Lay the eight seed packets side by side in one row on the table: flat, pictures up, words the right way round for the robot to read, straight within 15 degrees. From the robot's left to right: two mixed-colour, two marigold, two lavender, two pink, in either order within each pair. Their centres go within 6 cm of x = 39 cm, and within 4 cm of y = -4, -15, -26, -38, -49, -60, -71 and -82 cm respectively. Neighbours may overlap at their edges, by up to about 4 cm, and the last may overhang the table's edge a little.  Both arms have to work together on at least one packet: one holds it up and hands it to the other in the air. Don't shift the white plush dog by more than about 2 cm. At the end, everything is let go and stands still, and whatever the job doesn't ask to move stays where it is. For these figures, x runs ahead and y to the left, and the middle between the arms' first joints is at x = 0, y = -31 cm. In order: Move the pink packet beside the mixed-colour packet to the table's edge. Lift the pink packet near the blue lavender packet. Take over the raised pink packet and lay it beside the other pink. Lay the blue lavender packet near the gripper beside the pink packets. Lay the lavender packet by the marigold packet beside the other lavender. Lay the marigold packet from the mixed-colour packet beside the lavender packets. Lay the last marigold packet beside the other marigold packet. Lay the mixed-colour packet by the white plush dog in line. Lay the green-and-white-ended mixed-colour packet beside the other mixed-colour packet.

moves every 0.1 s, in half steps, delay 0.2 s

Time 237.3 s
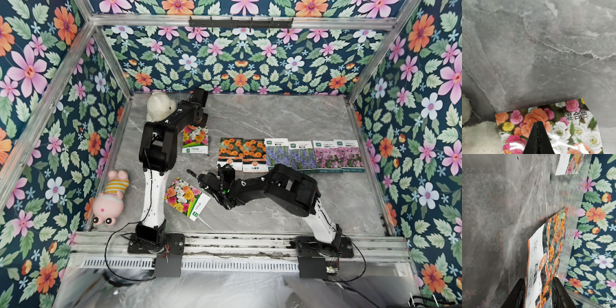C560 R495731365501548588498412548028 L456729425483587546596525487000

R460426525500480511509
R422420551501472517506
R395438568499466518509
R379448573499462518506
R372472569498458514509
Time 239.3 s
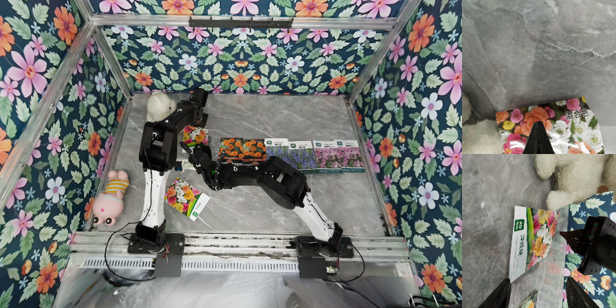C560 R464721381463546581495412548055 L456729425483587546596525487000

R504506501
R504506501
R504506498
R503506497
R503506497
R503504497
R487504499500516497500 L507498504
R470504500500530497500 L514498505
R475514504499528499500 L511522505
R488524492497518497500 L507554498
R507534490497510494500 L504568493
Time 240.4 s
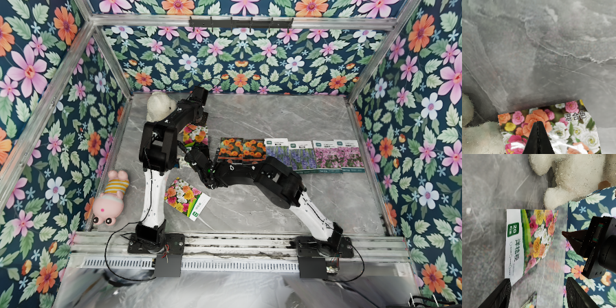C560 R460722384470545584500412547055 L457726427484587547596525488000

R508536500498508496500 L504568490
R503526503501506499500 L504556490
R499512504 L504546493
R496500507502504504500 L504538493
R496500507 L501538490
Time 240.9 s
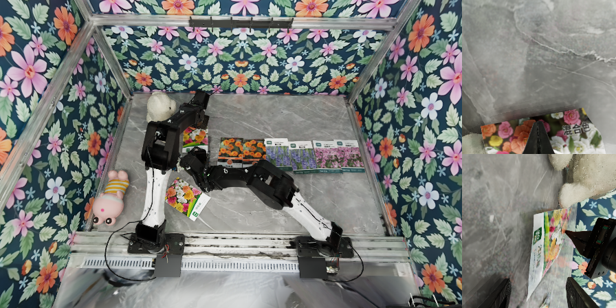C560 R461729383474547584498413549055 L457734427484587547596525487000

R493504510 L501536487
R492508512 L500536486494498500500
R491508519 L500534486494498500500
R492510526 L501532484494498500500
R491510538 L500528486494498500500
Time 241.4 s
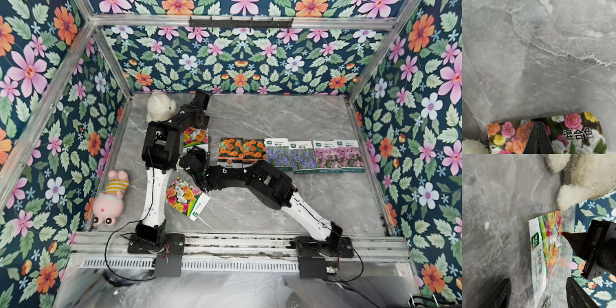C560 R459729384474546585501412548055 L457735427484586548596524487000

R490510548 L501528484493498502500
R489508553 L498528484492498500500
R490506554497498494500 L498526484492500500500
R493506534497498492475 L499524483492500500500
R496504516497496492475 L498522484492500500500
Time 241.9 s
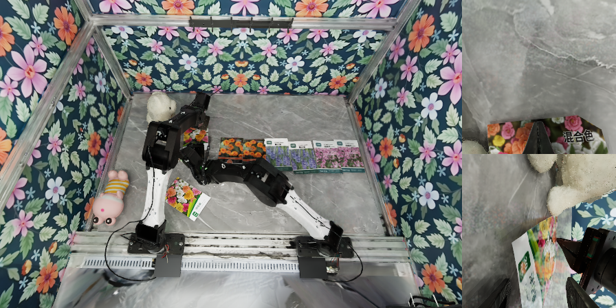C560 R457729394474544586504412547055 L457735428483586549596525489000

R499494501496496493464 L498518484492500500500
R496478502498498496477 L498516482492500500500
R497456506500498500481 L498496482489502500500
R500448506497500500490 L497478480489502500500
R513444495493498499494 L498448482489502500500
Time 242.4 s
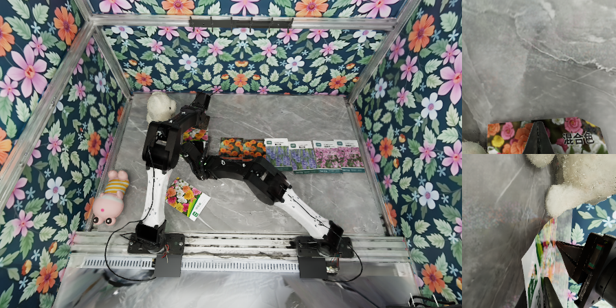C560 R456727397475544586501411545007 L457735428483585550596526490000

R524432487493498499495 L498420482489502500500
R536418476490498499500 L497396486492502500500
R543402472493500499500 L496376493
R532412481 L496386504
R517424491500500506497 L496402507510500498500
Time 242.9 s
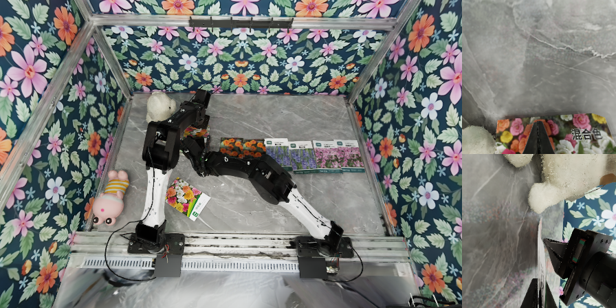C560 R460720395475547585498412548004 L457731425483589542596525487000

R508446497500500506497 L495418506510500498500
R507466496 L496420510513500498500
R506464497 L498418514516500498500
R504462498 L499416518517500497500
R503462500502500507497 L499420521517500497500
